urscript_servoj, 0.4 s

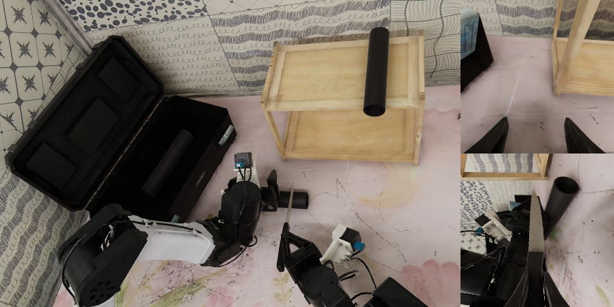R joints 49 102 20 70 9 92, 286 -20 86, 76 61 -21, -17 -12 -98, 18. L joints -38 119 55 36 -36 -18, 450 72 51, 92 1 -39, 3 -100 4, 61. Camera 0 -205 866, 50 36 -79, 19 -93 -30
servoj([0.8598, 1.7759, 0.3503, 1.2230, 0.1581, 1.6041]) # right
rq_move(205) # right
servoj([-0.6668, 2.0764, 0.9676, 0.6349, -0.6296, -0.3115]) # left
rq_move(89) # left

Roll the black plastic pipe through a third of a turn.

servoj([0.8346, 1.7897, 0.3792, 1.1951, 0.1318, 1.5964]) # right
rq_move(255) # right
servoj([-0.6365, 2.1375, 0.9890, 0.5837, -0.5586, -0.3101]) # left
rq_move(90) # left
